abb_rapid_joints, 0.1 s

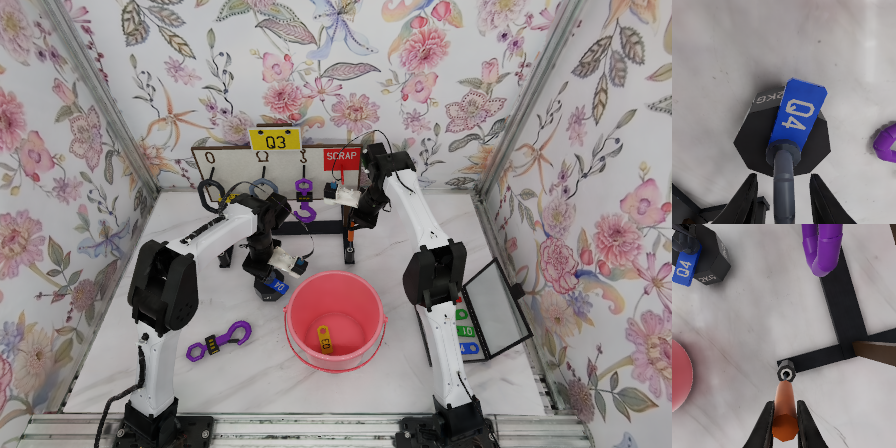R joints 16 140 148 -86 -22 -57, 462 -102 170, 8 42 -90, 97 -24 -3, 17. L joints -27 123 104 -73 -2 78, 365 127 85, -1 5 -100, -97 25 2, 40. Camera -130 -55 880, 64 0 -77, 0 -100 1
T_ROB_R: MoveAbsJ [16.4,139.5,147.9,-86.3,-22.3,-57.4], vmax, fine, tool0;
T_ROB_R: g_MoveTo 16.6;
T_ROB_L: MoveAbsJ [-27.1,123.4,104.3,-73.2,-1.9,77.9], vmax, fine, tool0;
T_ROB_L: g_MoveTo 39.9;

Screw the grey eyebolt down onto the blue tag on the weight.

T_ROB_R: g_MoveTo 0.0;
T_ROB_L: MoveAbsJ [-27.1,123.2,104.6,-73.4,-1.4,78.3], vmax, fine, tool0;
T_ROB_L: g_MoveTo 40.2;
